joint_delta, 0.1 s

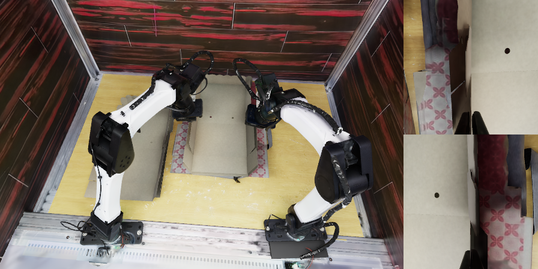R joints 16 90 72 -48 -5 27, 349 -184 147, 35 20 -91, -12 -96 -25, 1. L joints -36 118 109 -65 3 -33, 369 31 149, 18 -20 -96, -8 -98 18, 1. Camera -173 2 889, 54 0 -84, -2 -100 -1

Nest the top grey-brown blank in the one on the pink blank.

R489473461531476499499 L510455439546524503499
